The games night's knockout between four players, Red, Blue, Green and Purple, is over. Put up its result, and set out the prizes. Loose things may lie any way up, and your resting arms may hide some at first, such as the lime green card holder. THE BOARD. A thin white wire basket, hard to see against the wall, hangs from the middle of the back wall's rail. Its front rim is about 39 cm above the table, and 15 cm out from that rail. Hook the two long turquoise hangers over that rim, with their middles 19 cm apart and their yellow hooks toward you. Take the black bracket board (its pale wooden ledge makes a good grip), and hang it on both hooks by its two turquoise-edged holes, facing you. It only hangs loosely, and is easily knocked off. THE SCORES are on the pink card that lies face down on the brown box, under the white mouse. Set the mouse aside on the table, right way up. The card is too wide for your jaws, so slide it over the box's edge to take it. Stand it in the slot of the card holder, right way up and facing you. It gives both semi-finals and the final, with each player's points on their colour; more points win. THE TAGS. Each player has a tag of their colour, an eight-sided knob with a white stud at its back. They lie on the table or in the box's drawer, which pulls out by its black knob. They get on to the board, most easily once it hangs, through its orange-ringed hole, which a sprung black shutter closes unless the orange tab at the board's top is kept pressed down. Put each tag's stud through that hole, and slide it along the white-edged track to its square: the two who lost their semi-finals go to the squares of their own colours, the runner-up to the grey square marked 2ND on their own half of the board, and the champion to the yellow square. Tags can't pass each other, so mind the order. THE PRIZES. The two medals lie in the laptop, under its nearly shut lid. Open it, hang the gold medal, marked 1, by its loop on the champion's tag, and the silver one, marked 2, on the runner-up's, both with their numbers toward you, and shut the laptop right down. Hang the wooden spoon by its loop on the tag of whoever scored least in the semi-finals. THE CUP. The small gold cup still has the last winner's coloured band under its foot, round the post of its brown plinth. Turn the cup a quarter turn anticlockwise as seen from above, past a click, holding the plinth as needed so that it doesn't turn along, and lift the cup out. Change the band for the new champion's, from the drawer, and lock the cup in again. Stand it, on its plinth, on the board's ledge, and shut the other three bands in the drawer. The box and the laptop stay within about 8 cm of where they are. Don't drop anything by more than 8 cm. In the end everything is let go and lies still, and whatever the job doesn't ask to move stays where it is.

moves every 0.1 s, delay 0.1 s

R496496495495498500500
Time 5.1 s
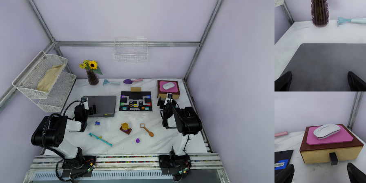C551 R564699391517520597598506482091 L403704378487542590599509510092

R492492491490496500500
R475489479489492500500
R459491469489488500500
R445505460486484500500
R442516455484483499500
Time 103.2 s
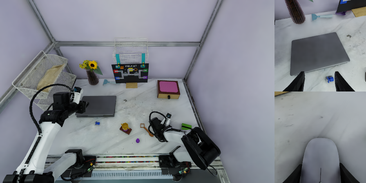C551 R560721343543567560582500442058 L416663355515570570598500479048

hold
hold
R500499499500500500527
R500499499500500500527
R501499499500500500524
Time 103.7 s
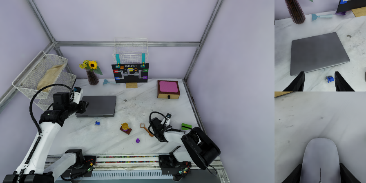C551 R560721343543567561582500443072 L416663355515570570598500479048

hold
hold
hold
hold
hold
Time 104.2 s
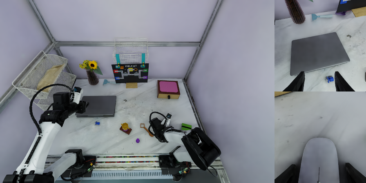C551 R560721343543567561582500443084 L416663355515570570598500479048

hold
R499499501
R499499501
R499499501
R499499501
R499499501
R499499502
hold
R499499501
R499499501
R499499501
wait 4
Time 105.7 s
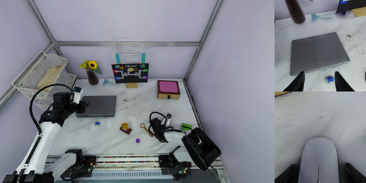C551 R560721342543567561582499443084 L416663355515570570598500479048

hold
R502496498498500499500
R505492494496500497500
R504487494496500497500
R503485494496499498500
R504484492495499498500
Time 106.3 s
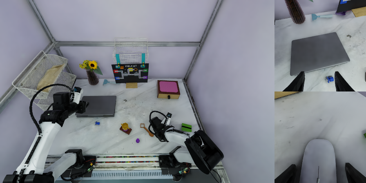C551 R560717342543567560582498443084 L416663355515570570598500479048

R505484491494499498500
R508485483490498496500
R512486476486498494500
R512475470486496495500
R510463468486494497500
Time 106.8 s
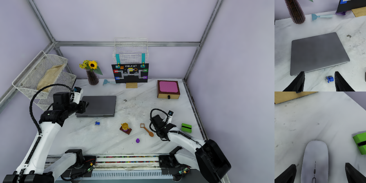C551 R561708338543571556583493444084 L416663355515570570598500479048

R497445483494487502500
R486434496499481506500
R495449520499484504500
R508466540497489501500
R517490555493492498495
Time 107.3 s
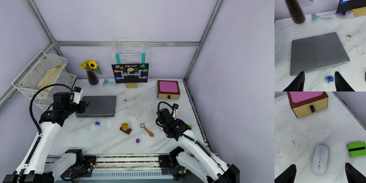C551 R562682342532572562588503452084 L416663355515570570598500479048

R511500564493489499495
R504500570496486501500
R503496573500486502500
R502491575503486503500
R503493576503487503500
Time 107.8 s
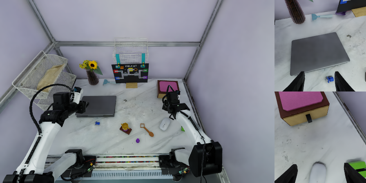C551 R570685366529579553591495458080 L416663355515570570598500479048

R503496575503487503500
R503498575503487502500
R503501574503487502495
R502504574503488502495
R501507572503488502500
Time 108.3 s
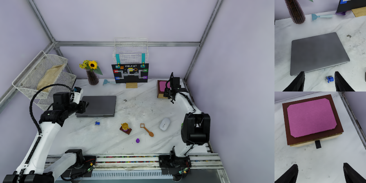C551 R573687395521581555595497468076 L416663355515570570598500479048

R501510571503488501500
R501513569502488501500
R501515567501488501500
R502517566501489501500
R502519564501489501500
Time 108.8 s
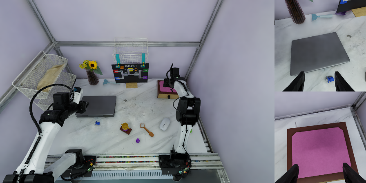C551 R576690424515579560598498478076 L416663355515570570598500479048

R502517561504491500495
R503514557506492500495
R501521537503494500500
R500528521500495500500
R499527505497496501500
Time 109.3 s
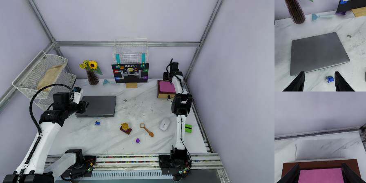C551 R577695445511574566599498485071 L416663355515570570598500479048

R499520503498497501500
R499513503
R500511503
R500511503
R500511503
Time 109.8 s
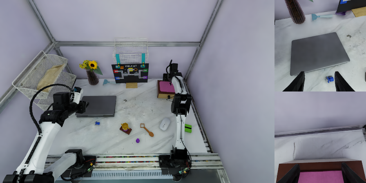C551 R577697445510576565599498486071 L416663355515570570598500479048

R500511503
R500511503
R499510501
R499507500
hold
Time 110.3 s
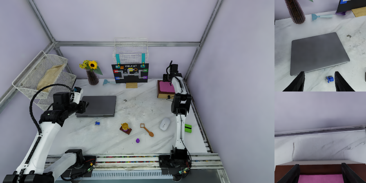C551 R577700445509576565599499487071 L416663355515570570598500479048

R500498501
R500497501
R500497500
R500498500
R499498500
R500498500
R500498500
R500498500
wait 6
R500502500
R500505500
R500508500
R499511499
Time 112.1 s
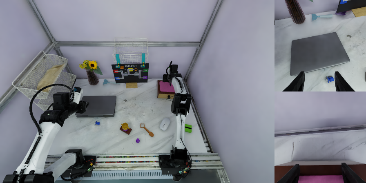C551 R577701446509576565599499488071 L416663355515570570598500479048

R499510500
R499508500
R499504501
R499504499
R499504497
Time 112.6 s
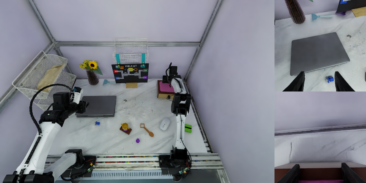C551 R577704447509575566599499488071 L416663355515570570598500479048

R499504496
R499504495
R499504495
R499504495
R499504495
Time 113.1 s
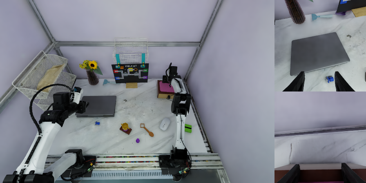C551 R577704447509574567599499488071 L416663355515570570598500479048

R499504495
R500504495
R500504495
R500504495
R499504495
R499503496
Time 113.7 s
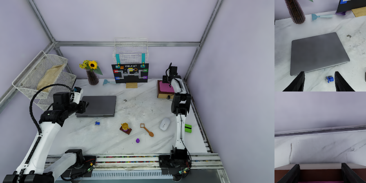C551 R577704447509574566599499488071 L416663355515570570598500479048

R500503497
R500503498
R500502498
R499502490
R499501482
R499501476
R499501477
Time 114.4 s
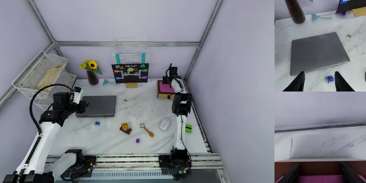C551 R577704441509576564599499488071 L416663355515570570598500479048

R499502488
R500502491
R500502492
R499503489
R500503492
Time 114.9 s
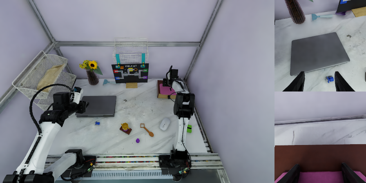C551 R576703434509576565599499488071 L416663355515570570598500479048

R500503494
R500503495
R500503492
R500504492
R500504491
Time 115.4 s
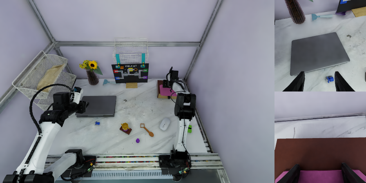C551 R576703431509575565599499488071 L416663355515570570598500479048

R500504494
R501504496
R501504499
R501504500
R501504500
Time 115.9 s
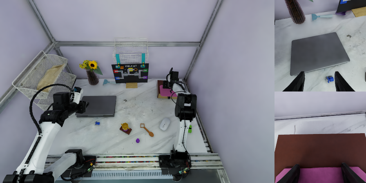C551 R576703430509575565599499488071 L416663355515570570598500479048

R501504500
R501504500
R501504500
R501504500
R501503500
R501500498498500500500
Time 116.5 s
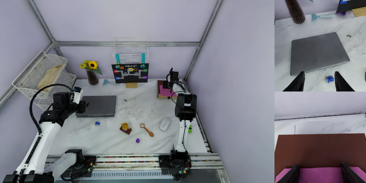C551 R576703430509575566599499488071 L416663355515570570598500479048

R501497496497500500500
R501489497497499500500
R501482499498498499500
R501473501501496496500
R502465505505494494500
R502452508512490489500
R502439511517486484500
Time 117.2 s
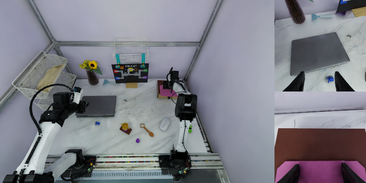C551 R576703426508579560600496492071 L416663355515570570598500479048

R500432494521482479492
R499427479525478474492
R498431463526476471491
R497432461528475469495
R497438460529475467492
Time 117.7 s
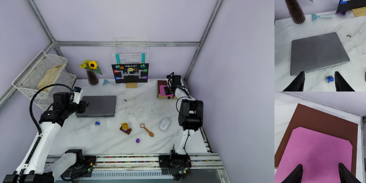C551 R574695406509574567594472518059 L416663355515570570598500479048

R497443459528476466495
R496446459527478465492
R495447459527480465495
R490431467536482463492
R484416473545483463495
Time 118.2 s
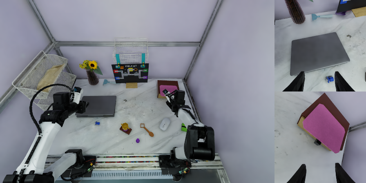C551 R571689379512559580569437536047 L416663355515570570598500479048

R478435499544482463492
R476458520540483464494
R483490544530486465492
R491507555524489467495
R497501557523492472494
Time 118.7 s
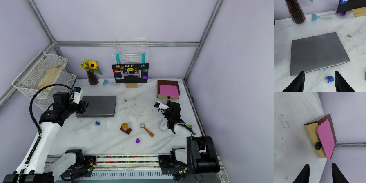C551 R563698379507542591527412538035 L416663355515570570598500479048

R497486557527493477500
R497475551526495485500
R497473547524496490500
R497463537523498495500
R498459530521499497500
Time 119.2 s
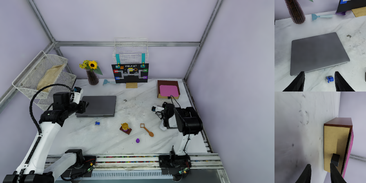C551 R562713389507538592506408538032 L416663355515570570598500479048

R498456525520499499500
R498457523518499499500
R498460522517500500500
R498462521516500500500
R498465519515500501500
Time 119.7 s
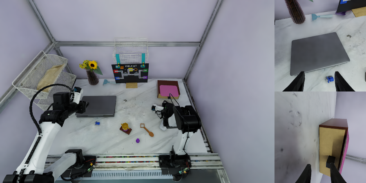C551 R562708392507531595504405531032 L416663355515570570598500479048

R498475512511500500500
R499484506507500500500
R499491503504500500500
R499495501
R499497501
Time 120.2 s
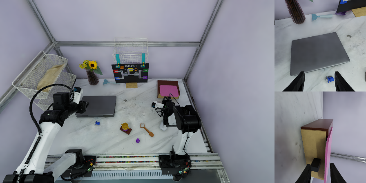C551 R562702395507523597505403522032 L416663355515570570598500479048

hold
hold
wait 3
R500500508
R500500515
R500501519
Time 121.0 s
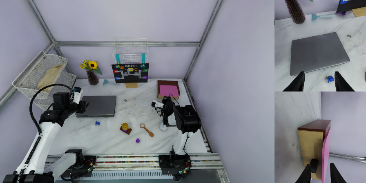C551 R561699398507520598505402520032 L416663355515570570598500479048

R501507511
R502512507496500500500
R502513505496500500500
R502511508496500500500
R501509508497500500500
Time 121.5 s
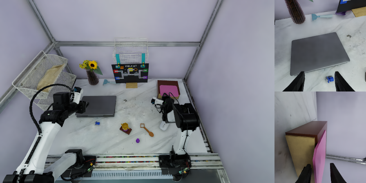C551 R561699403507519598505402519032 L416663355515570570598500479048

R501508508497500500500
R501510507496500500500
R502510506496500500500
R503510503496500500500
R502510501497500500500
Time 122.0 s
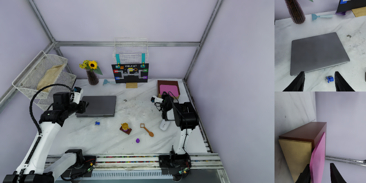C551 R561698406507519598505402519032 L416663355515570570598500479048

R502510499497500500500
R501510499497500500500
R502509499
R502508499
R502507499
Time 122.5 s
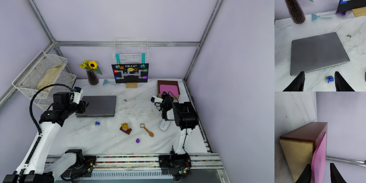C551 R561699406507520598505402520032 L416663355515570570598500479048

R501505499
R501503500
R501502500
hold
hold
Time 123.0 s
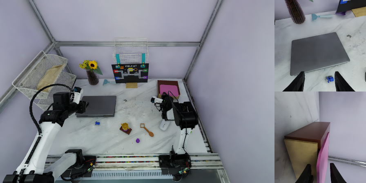C551 R561701406507522597505402522032 L416663355515570570598500479048

R501497500500500500480
R500495500500500500480
R500493500500500500486
R500489501501500500495
R500486500501500500491
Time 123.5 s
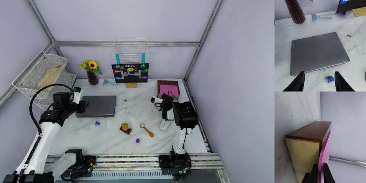C551 R561701406507522597505403522008 L416663355515570570598500479048

R500484499501500500492
R500484498500500500494
R499495495496500500500
R499495494495499500500
R499491495496500500500
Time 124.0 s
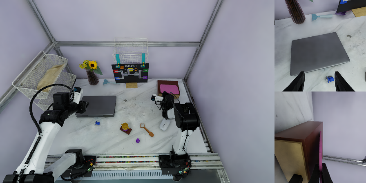C551 R561695407508519598505402519004 L416663355515570570598500479048

R499493496497500500497
R499494497
R499495497
R499495497
R499495497
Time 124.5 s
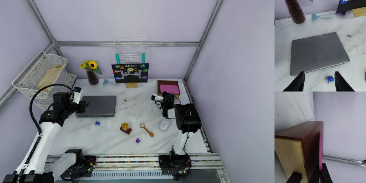C551 R561694407507521597505402521004 L416663355515570570598500479048

R499495497
R499496497
R499496498
R499497499
R499497499
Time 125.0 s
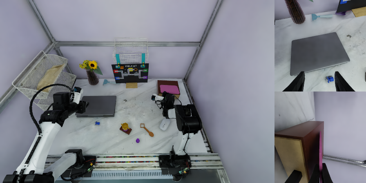C551 R561694406507523597505403523004 L416663355515570570598500479048

R500497500
R500497500
R500498500
R500497500
R500498500
R500498500
R500498500
R500498500
R500498500
R500498500
R500498501
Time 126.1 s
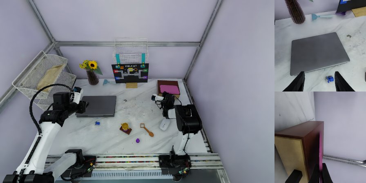C551 R561694406507523597505403522004 L416663355515570570598500479048

R500498501
R500498501
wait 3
R500497499497500500497
R500494497495500500497
R500487497494500500497
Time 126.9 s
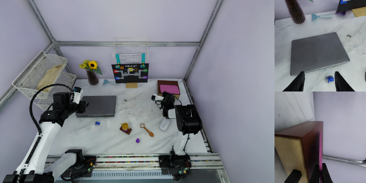C551 R561692405507523597505403523004 L416663355515570570598500479048

R500482498494500499497
R501477499494500499497
R501474499494501499497
R497461497499502505497
R492449496503503511497
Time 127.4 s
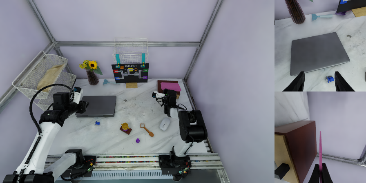C551 R561679404507524597506403523004 L416663355515570570598500479048

R489454492506504523497
R485462491507505533497
R486479489506506541497
R488491489504506547497
R490497487504505550497
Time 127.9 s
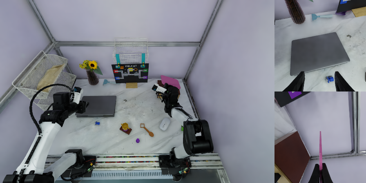C551 R557662400506513599543410510004 L416663355515570570598500479048

R490498486505505552497
R489494487506504554497 L503493505503499496500
R488490487507503554497 L505487510506498492500
R489488487507502555497 L520480517510499481500
R489489487507502555497 L535475522513501472500
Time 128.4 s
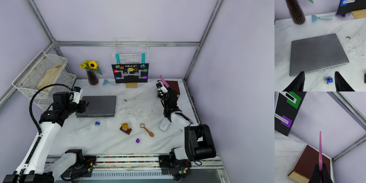C551 R554662394503510599588452502004 L417661357517567573598495481048

R489490487506501555497 L551475525513505462500
R488491487506500555497 L562476526512509456500
R489491486505499555497 L567476526508513453493
R490490486505498555497 L570474525506516451493
R490490486505497555497 L571473523502520452494
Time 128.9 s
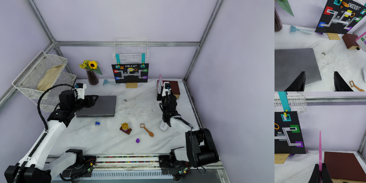C551 R549661388498504600599516501004 L437657366550543575583452472042

R490491487504496555497 L571473520499523453500
R490492487503495555497 L569474518494526456500
R490492487503494554497 L568477515491529458500
R490491486503493554497 L567478513487531463494
R490492486502492554497 L567474513486533466494
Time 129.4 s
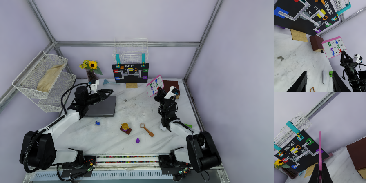C551 R543659383492496600567574508004 L464660376584518551538413468037

R490492486501491554497 L565469515487533471495
R490492486501490554497 L563473516487532475500
R489496487500490546497 L556481516489527482500
R488500488499491538497 L549488514492522488500
R492502492498494524497 L539488505496515493500
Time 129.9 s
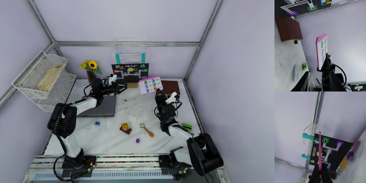C551 R536657377485488598512598514004 L488656387598498519502402480032

R496502496499497514497 L532487499500510495500
R500502499499500506497 L520489495501506497500
R500504500 L512493497502504498500
R500505501 L505499500
R499506501 L503501501
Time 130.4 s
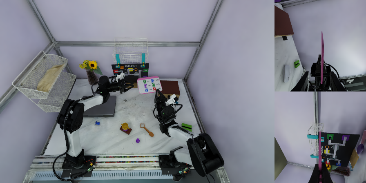C551 R535656376485485598499599515004 L496653386599495511497402481032

R499505501 L503501501
R499505501 L503500501
R499505501 L503500501
R499505501
R499504501
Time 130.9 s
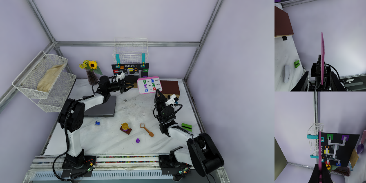C551 R535656376485486598499599514004 L496653387599494510496402481032

R499503501
R500503502
R500503502
R500503501
hold
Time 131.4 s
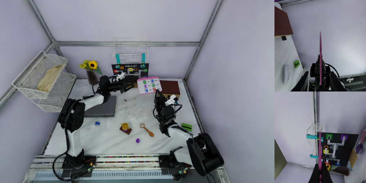C551 R535657376485487598499599513004 L496653386599494510496402480032

hold
hold
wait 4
R507512496492503482497
R514524492484507463497
R521532485478507448497
